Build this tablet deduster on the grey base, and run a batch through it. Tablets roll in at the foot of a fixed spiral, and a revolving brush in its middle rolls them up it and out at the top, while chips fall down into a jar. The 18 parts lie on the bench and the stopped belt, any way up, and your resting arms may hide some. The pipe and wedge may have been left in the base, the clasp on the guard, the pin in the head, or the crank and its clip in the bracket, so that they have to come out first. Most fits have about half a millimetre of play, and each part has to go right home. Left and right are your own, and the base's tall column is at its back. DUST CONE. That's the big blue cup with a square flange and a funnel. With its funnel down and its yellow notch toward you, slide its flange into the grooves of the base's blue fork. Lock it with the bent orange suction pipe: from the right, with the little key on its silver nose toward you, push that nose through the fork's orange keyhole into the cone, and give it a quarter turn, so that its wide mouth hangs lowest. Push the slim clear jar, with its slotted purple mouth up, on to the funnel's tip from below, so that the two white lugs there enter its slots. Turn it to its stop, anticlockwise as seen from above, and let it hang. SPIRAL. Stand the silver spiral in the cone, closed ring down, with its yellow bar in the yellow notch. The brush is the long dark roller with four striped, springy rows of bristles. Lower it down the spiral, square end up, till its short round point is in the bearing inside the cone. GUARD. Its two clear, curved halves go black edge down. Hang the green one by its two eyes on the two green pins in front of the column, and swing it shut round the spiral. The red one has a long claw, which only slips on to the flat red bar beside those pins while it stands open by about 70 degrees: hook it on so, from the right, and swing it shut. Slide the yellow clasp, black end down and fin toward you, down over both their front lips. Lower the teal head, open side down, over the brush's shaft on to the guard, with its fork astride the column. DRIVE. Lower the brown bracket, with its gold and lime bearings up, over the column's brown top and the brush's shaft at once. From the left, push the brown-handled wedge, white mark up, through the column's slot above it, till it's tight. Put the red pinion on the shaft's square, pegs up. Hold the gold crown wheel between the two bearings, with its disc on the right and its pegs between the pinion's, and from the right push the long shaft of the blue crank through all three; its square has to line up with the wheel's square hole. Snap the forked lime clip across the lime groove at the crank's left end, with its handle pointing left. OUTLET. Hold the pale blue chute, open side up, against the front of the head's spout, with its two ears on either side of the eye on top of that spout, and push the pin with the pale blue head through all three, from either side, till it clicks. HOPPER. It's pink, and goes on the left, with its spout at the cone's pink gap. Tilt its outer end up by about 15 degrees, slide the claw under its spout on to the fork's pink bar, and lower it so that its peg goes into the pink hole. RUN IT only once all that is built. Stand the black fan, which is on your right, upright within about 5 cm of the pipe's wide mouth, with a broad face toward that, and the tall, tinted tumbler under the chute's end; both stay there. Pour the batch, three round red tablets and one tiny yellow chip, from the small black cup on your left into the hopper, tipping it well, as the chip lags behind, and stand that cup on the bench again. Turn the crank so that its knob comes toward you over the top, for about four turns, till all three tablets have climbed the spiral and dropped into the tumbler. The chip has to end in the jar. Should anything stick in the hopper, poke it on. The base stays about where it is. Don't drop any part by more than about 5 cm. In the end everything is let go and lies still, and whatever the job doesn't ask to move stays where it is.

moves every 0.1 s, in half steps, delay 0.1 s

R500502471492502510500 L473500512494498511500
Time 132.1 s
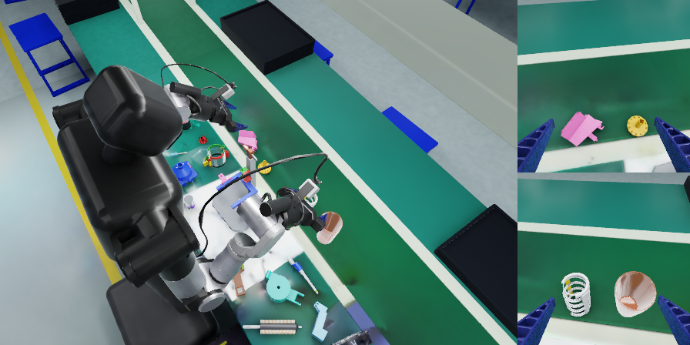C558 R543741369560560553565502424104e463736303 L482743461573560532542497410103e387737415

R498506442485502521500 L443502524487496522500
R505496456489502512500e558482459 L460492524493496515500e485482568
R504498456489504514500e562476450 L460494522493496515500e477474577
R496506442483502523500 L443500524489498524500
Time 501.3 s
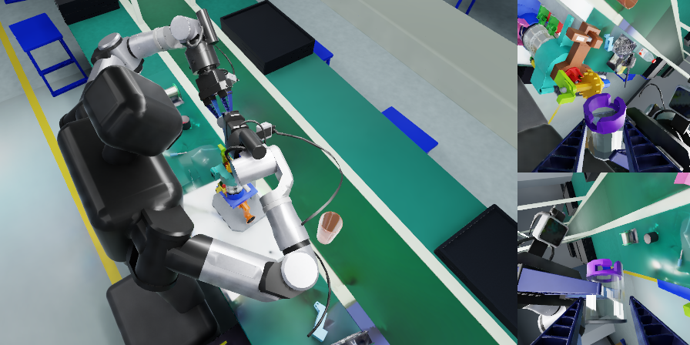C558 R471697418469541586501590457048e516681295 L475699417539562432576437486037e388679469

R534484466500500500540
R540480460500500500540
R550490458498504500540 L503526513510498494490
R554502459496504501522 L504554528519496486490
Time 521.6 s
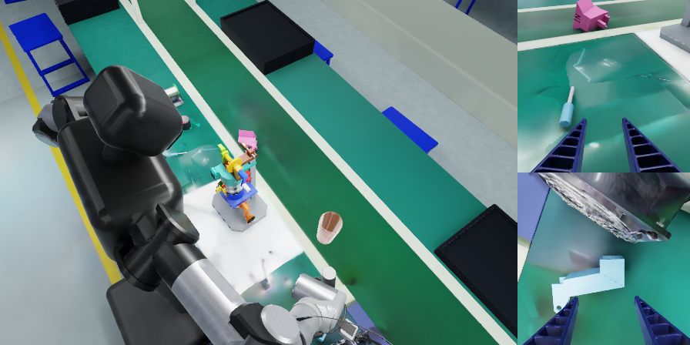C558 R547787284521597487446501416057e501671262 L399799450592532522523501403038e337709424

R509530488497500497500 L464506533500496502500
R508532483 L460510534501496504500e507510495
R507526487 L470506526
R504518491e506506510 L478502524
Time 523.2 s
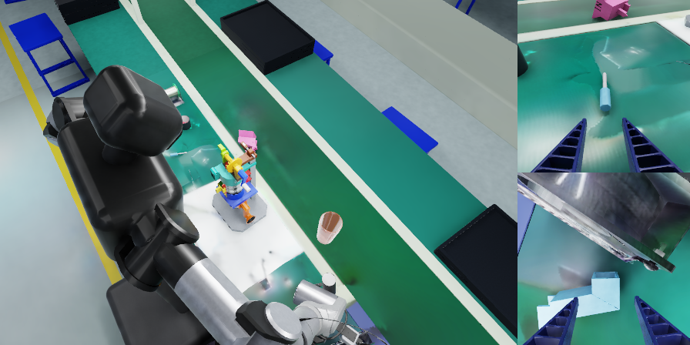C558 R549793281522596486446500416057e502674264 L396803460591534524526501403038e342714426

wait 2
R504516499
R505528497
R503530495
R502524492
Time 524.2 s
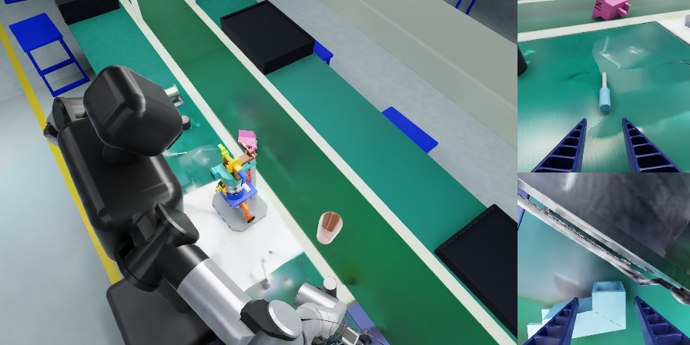C558 R550801281522596486446500416057e503680266 L396803460591534524526501403038e342714426

R501512496
R501510494
R499510496
R498506498498500500460
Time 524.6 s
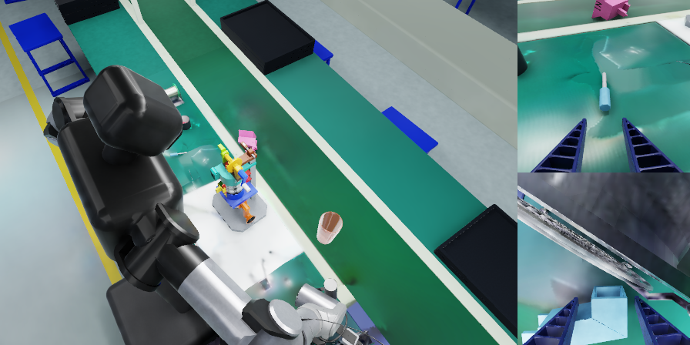C558 R551803280523596486446500416057e503682266 L396803460591534524526501403038e342714426

R498502498498500500460
R498500498500498500474
R498500500500498500487
R498500500500500500487
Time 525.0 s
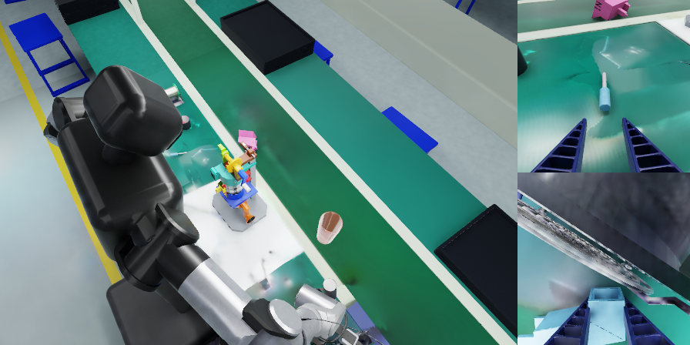C558 R551803280523596486446500416032e503682267 L396803460591534524526501403038e342714426

R498500498500500500487
hold
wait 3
L515504505
L525510508
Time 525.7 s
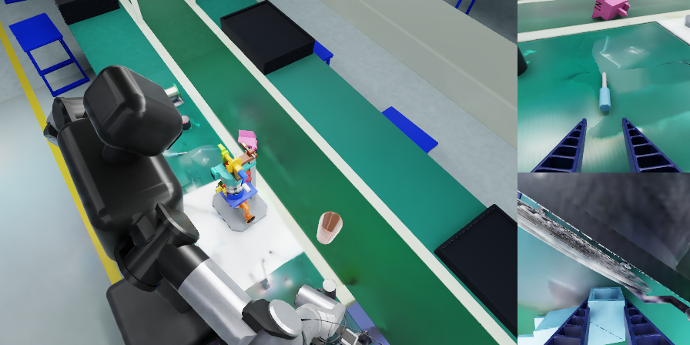C558 R551803280523596486446500416032e503682266 L397803461591534524526501403038e343714426

L529508506
L524508503
L520506504
L516504503
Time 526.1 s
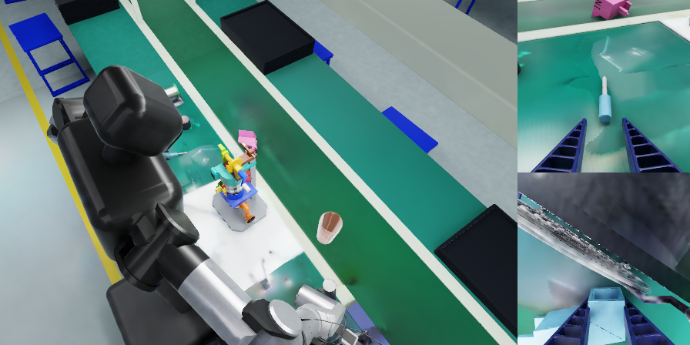C558 R551803280523596486446500416032e503682266 L401805462591534524526501403038e344716426

L512504503
L510506502
L512504503
L512506503
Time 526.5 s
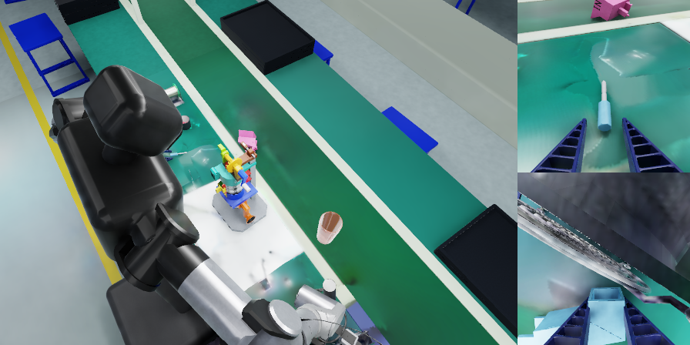C558 R550803280523596486446500416032e503682266 L404806462591534524526501403038e345716427

L510504502
L504502501500500502462
L498502500500500502462
L498498502500500500477
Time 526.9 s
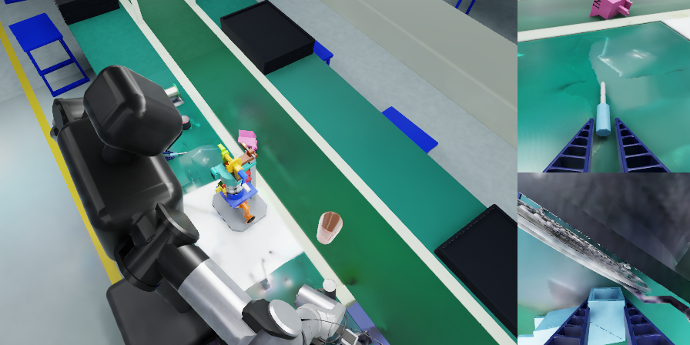C558 R550803280523596486446500416032e503682266 L405806462591534524526500403012e346717427

L500498502500500500488
L500500502500500500489
L500500502500500500489
hold
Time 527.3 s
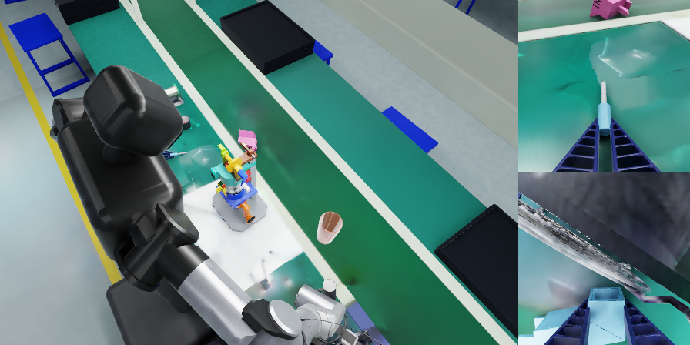C558 R550803280523596486446500416032e503682266 L405806462591534524526500403012e345716427

hold
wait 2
L500478500
L500456500
L504436499500502498490
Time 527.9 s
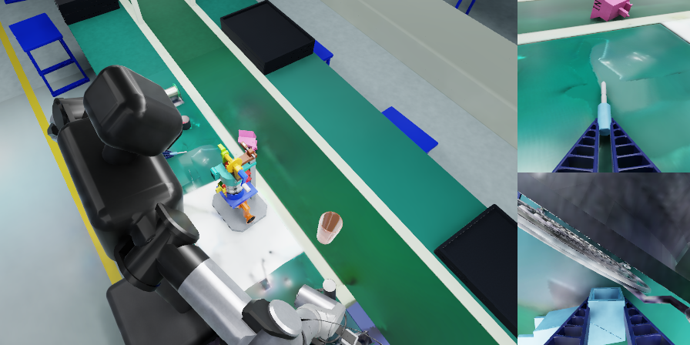C558 R550803280523596486446500416032e503682266 L404802463591535524526500403012e342712428

L513428495499506496490
L511442494499506496490
R500478500 L527444489499516494490
R500454500 L544436485498528489490
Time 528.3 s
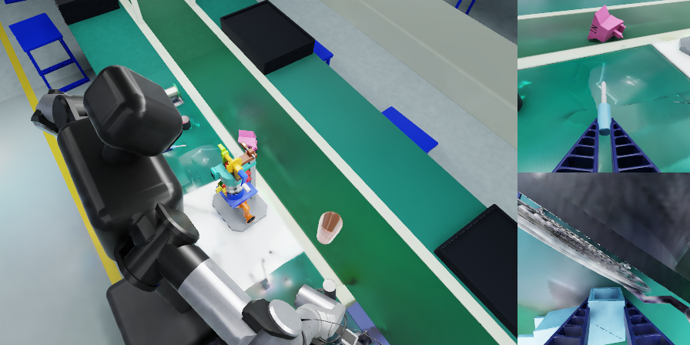C558 R550802280522596485446500416032e503680266 L407790461593532518519499402012e337701433

R495440515501500504490 L556426486497534487490
R484440533504502509490 L555428483497534487490
R476468552507502514490 L548438486499528487490e514478532
R470496561506500518490 L540450486500524490490e511484523
